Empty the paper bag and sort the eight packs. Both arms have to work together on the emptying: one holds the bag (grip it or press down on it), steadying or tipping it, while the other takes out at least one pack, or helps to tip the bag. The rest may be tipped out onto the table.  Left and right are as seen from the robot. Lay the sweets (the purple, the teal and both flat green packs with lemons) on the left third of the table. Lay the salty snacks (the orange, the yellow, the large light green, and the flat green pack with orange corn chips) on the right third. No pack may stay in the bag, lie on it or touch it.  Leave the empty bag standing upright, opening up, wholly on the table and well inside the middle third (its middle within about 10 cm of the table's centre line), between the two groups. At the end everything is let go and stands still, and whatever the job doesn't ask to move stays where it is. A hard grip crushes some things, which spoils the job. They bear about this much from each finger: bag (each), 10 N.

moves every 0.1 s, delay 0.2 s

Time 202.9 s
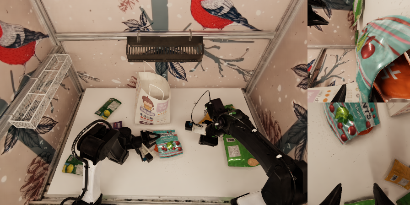C550 R548689350473594521525486596049 L501711364595516528486598490035

R509505496498501495500
R507505496498501496500
R505504497498501497500
R503503498
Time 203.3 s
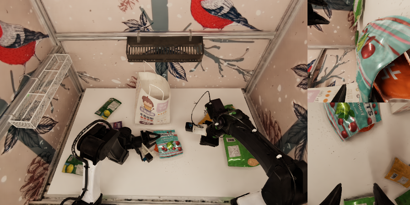C550 R549690349476595520524485596049 L502711364595516527486599490035

R502503499
hold
hold
hold
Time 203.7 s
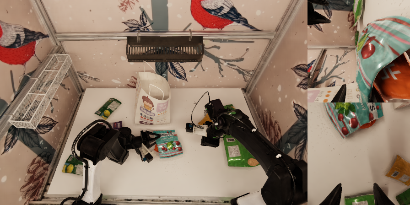C550 R550690349478596519524486596049 L502711364595516527486599490035

hold
L500498500501500499480
L500496500503500497480
L500495500504500497489
L500496500504500497500
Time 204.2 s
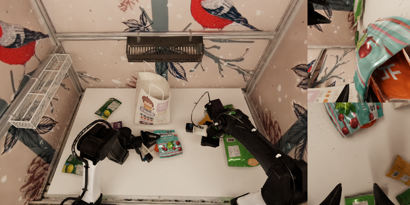C550 R550691349479596519524486596049 L502710364595515527487599490021

L500498500503500498500
hold
hold
hold
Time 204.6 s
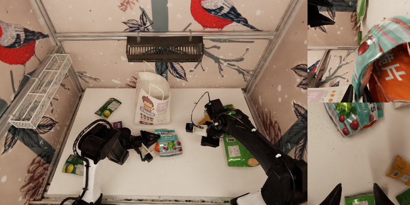C550 R550691349479596519524486596049 L502709364596512527489599494015

L499502500
L499502500
L499502500
hold
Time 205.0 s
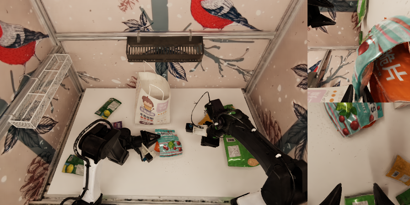C550 R550691349479596519524486596049 L502709364596511527490599495015

hold
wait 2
L500501499499499500505
L500501500499499500505
hold
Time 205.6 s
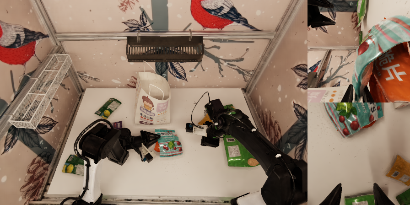C550 R550691349479596519524486596049 L502709364596511527490599495016

hold
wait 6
L500500500500500500491
L500500500500500500491
L500500500500500500495
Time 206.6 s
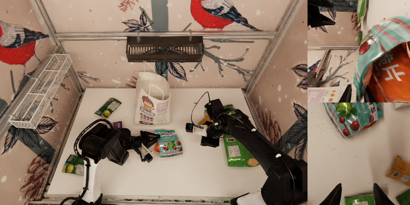C550 R550691349478596519524486596049 L502709364596511527490599494018

hold
hold
hold
hold
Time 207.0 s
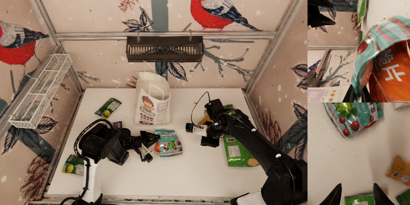C550 R550691349478596519524486596049 L502709364596511527490599494012

hold
hold
hold
hold
hold
L500500500500500500504
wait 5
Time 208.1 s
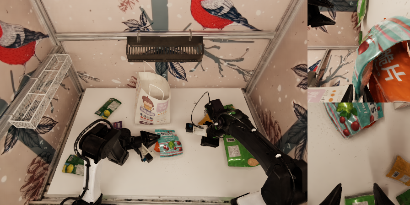C550 R550691349478596519524486596049 L502709364596511527490599494015

hold
hold
hold
hold
L500500500500500500494
L500500500500500500494
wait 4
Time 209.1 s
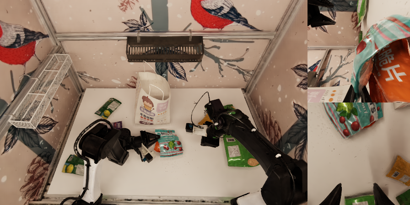C550 R550691349478596519524486596049 L502709364596511527490599494011

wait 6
L499497500
L499494499
L499491499
L499487499501500499500
L499482499
L499478499
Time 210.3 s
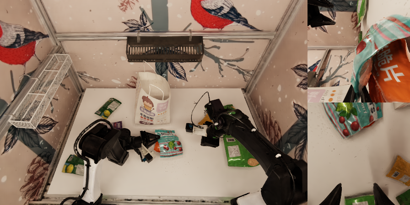C550 R550691349478596519524486596049 L502709364596511527490599494011

L499474500502500498500
L499472500503500497500
L498473500503500497500
L498474500502500497500
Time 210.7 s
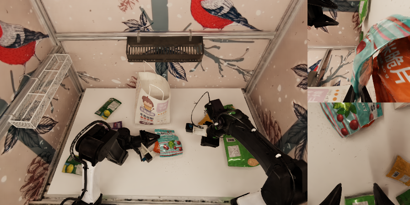C550 R550691349478596519524486596049 L501706363596511527491599493011

L498478501502500498500
L499482501503500498500
L499486501
L498488501
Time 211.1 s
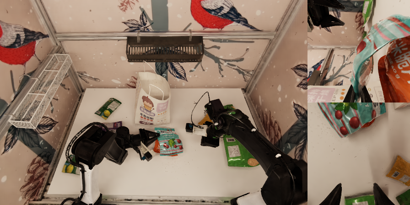C550 R550691349478596519524486596049 L501702363596510528492599493011

L498488501
L499488501503500499500
L499488501
L499490501
L499495501
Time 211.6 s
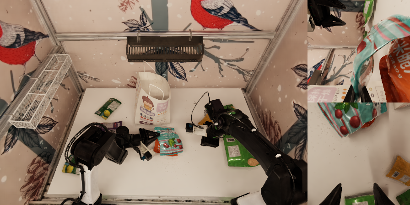C550 R550691349478596519524486596049 L501700363596509528493600494011

hold
hold
hold
hold
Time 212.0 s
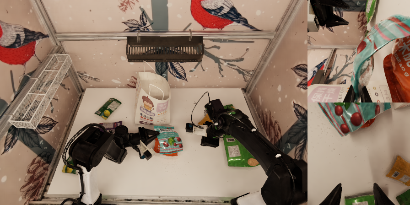C550 R550691349478596519524486596049 L501699363596508528493600495011

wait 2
L493497499500499500500
L486494498499497500500
L475491495498493501500
L468489493498491502500
L457488491496487502500
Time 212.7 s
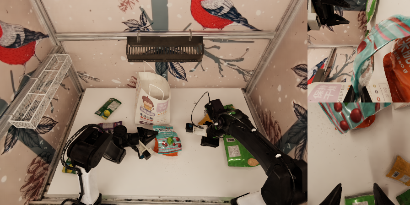C550 R550691349478596519524486596049 L498697363595508530493600494011

L447488491495484502500
L438494490493478502500
L435498491491474502500
L437506491489472501500
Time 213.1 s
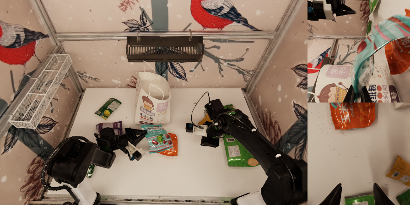C550 R550691349478596519524486596049 L483691361590509543494600492011

L437511494488470499500
L437516495487469498500
L436518495486468497500
L435516496487468497500
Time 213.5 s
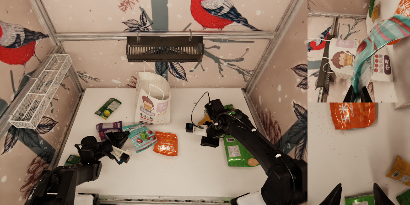C550 R550691349478596519524486596049 L462687358574511566496599488011

L433517496488468496500
L430521498488468495500
L428524498488468494500
L427523499490469493500
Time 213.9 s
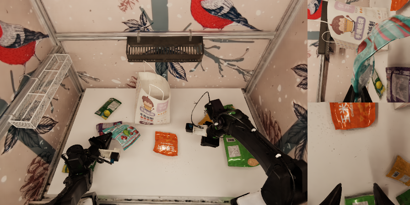C550 R550691349478596519524486596049 L441687357548514586503598483011

L426519500493469494500
L426517500495469494500
L425512501497469496500
L425512505499471498500
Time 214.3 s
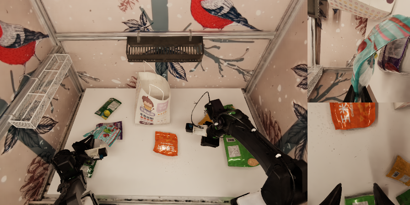C550 R550691349478596519524486596049 L417693357518521596516596476011

L425511510501472500500
L442514517501480502500
L459515519502487504500
L474512515503492505500
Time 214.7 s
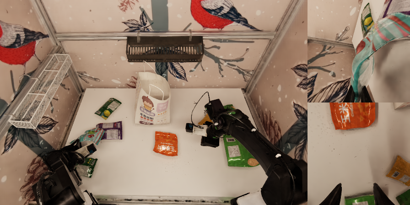C550 R550691349478596519524486596049 L397704358493531595531591472011

L481513512502494505500
L487506507501495505500
L490500505501496505500
L492497503501497504500
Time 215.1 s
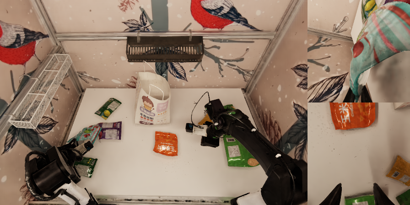C550 R550691349478596519524486596049 L390710362487531594533591475011

L494497503501498504500
L495497504501499504500
L496497504501499504500
L496498504501499503500
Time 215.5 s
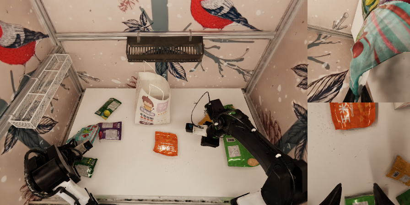C550 R550691349478596519524486596049 L389710362483531594532591475011

L498498503
L499499502
hold
hold
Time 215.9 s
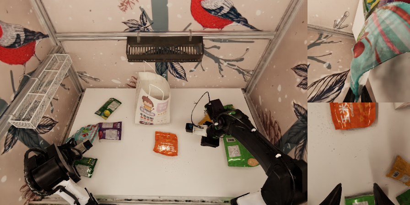C550 R550691349478596519524486596049 L388710363482530594530592476011

hold
hold
R481502503500499499500 L498499499500495500500
R462505507 L495498498500490500500
R438507513500498497500 L492498496500485499500
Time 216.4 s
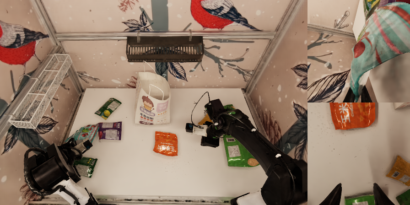C550 R550691349478596519523487596049 L387710363481530594530593477011

R426505522502499497500 L490500492501481498500
R421502527504501497500 L491500490501482498500
R422503527505503497500 L491501489502484499500
R423505525504503497500 L492501491501489498500
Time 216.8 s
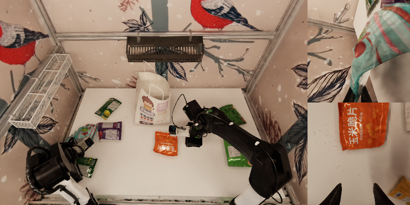C550 R530696351480597512514490599049 L387710364472530591531593479011

R424507523504503496500 L494502492501492498500
R430519520502504496500 L497502493500495498500
R436529517501504496500 L499502494500496498500
R454534512501504496500 L501503494500497498500
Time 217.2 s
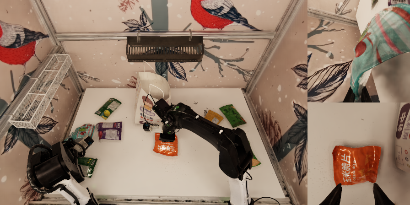C550 R502700359481597515511487599049 L385709363463529588532593482011

R467532510501504497500 L501503494500498497500
R485516507502504498500 L501503495
R492501508503504500500 L501503497
R497492508504503501500 L502503498
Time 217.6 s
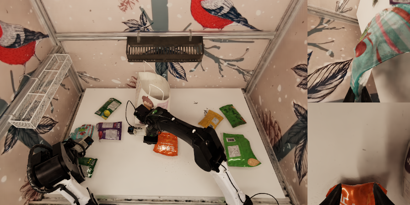C550 R486713362485598512510489599049 L385709362462529588532593483011

R497491507504503501500 L501503498
R497492507503503501500 L500502498
R498492507503502501500 L501502499
R498493505503502500500 L501502500
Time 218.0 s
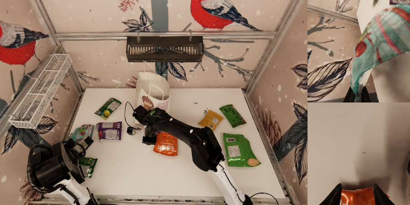C550 R485714362485598513512489599049 L385710362462529588534593484011

R500498502 L501502500
L501502500
L501502500
R501502498
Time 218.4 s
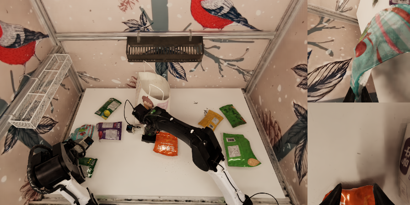C550 R484712364485598516514486598049 L385710362462529588534593484011

R501503498
R500503498
hold
hold
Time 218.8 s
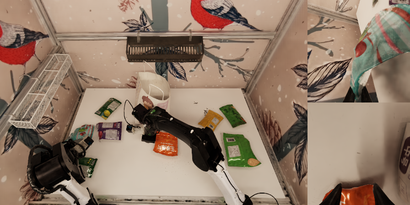C550 R485712364486598516514486598049 L385710362462529588534593484011

hold
hold
hold
R501512500 L500505499496500501525
R502524500 L501509498493501501525
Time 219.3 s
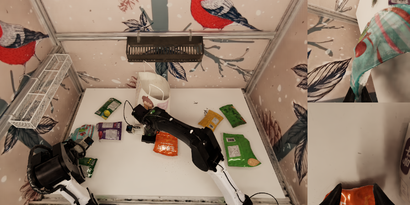C550 R484712364486598516514486598049 L385710362462530587534593483011

R502532500 L501511497490501500515
R502533501 L501510497489502499500
R498524504 L501509497488501498500
R498520505502500503500 L501509497488501497500
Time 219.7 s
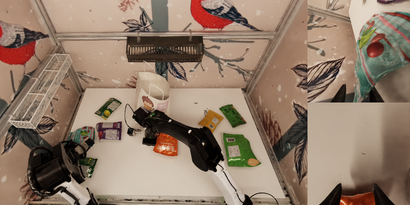C550 R486719363487598514513487598049 L386714360463538585536590475035

R498513504 L503505492489501497500
R500509503 L505503487489501497500
R507504502 L508494480491501498500
R516503501 L510490474491500498500
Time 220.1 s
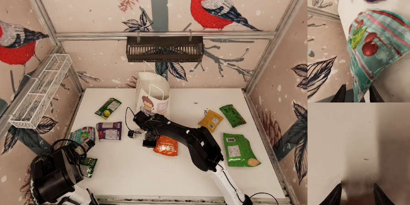C550 R485724363486598516514486598049 L387716357466549580540585465036

R528500498499499501500 L508496478492500498500
R538498497 L507508485492501497500
R551498496498499501500 L505519490492501496500
R557498496499499502500 L503515494494501497500
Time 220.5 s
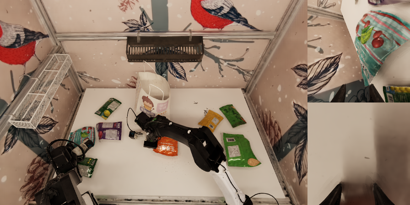C550 R488724363484597516514486598049 L389709352465550579539585464036

R561498496500498503500 L502508497497501499500
R560498496500497504500 L501505498
R558498497501496504500 L500503499
R557498496501496504500
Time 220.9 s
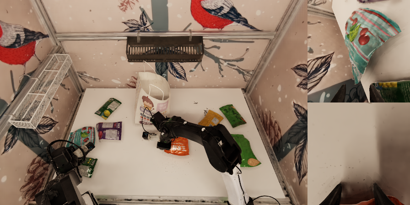C550 R505725360484598514516489598049 L390713350466556576541581459036

R556498495501496504500
R556498493501495505500 L500499501
R555497492501495505500 L500498501
R555497491500495505500 L500498501
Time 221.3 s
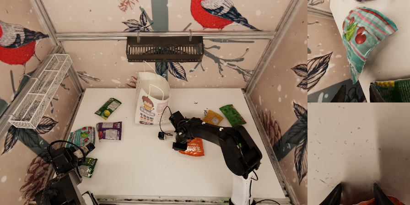C550 R525725359482597514517489598049 L390714350467557575541580457036

R552497491500494505500 L500498501
R551497491501494505500 L500498501
R541496490501494505500 L499498501
R532496490501494505500 L499498501
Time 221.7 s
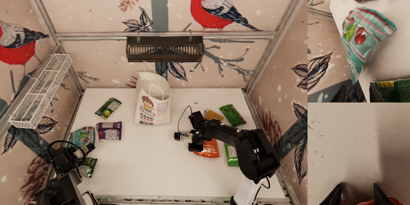C550 R544725357479597513518490598049 L390714350467557575541580457036

R507489492501493505500 L499498501
R489482493501494504500 L500498501
R485482493501495504500
R488484496501497504500
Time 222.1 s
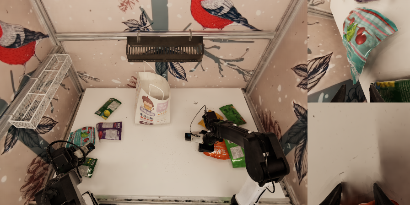C550 R554724356478597513517490598049 L390714350467557575541581457036

R495487498501499504500
R496489498501499503500
R496490498501499504500
R497490499501499504500
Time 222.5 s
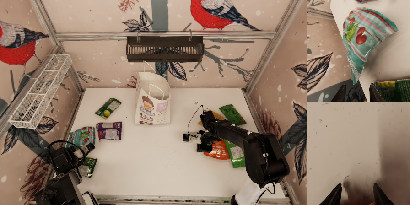C550 R551723355477597512514491599049 L390714350467557575541581457036

R497491499501500503500
R497494499
R499497500
hold
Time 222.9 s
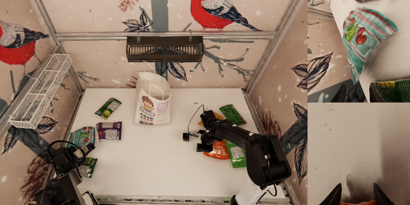C550 R550721355475596513513490599049 L390714350467557575541581457036

hold
hold
hold
R499489499 L503491498501500500500
